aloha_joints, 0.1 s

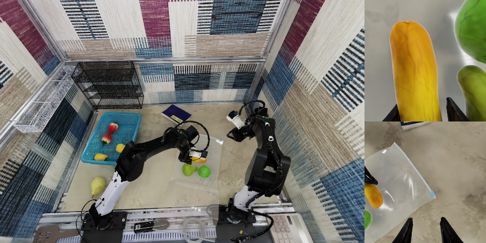R joints -21 94 76 -55 -35 -51, 363 -345 156, 42 44 -79, 60 -79 -13, 36. L joints -51 139 117 -57 14 56, 289 -121 21, -10 -29 -95, -95 32 0, 52. Camera -110 -75 883, 62 -1 -79, -4 -100 -2
[-0.888, 2.419, 2.035, -0.996, 0.249, 0.981, 0.56, -0.367, 1.641, 1.329, -0.965, -0.611, -0.892, 0.39]

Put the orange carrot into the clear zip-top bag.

[-0.887, 2.414, 2.044, -1.005, 0.282, 0.993, 0.47, -0.367, 1.641, 1.329, -0.965, -0.611, -0.892, 0.39]
